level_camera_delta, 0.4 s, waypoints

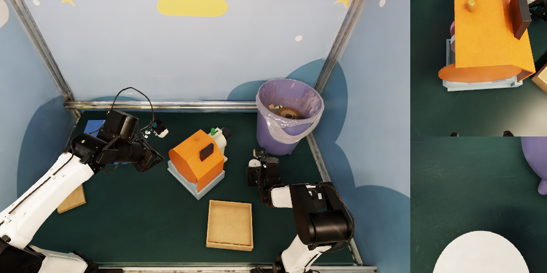R 219 839 532, -9 60 80, 99 0 11, 46. L -142 618 440, 50 74 44, 66 0 -75, 33. Camera 882, 1 76 64, 100 -2 0

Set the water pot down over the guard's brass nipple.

R441346519503483501454 L500500500500500500501
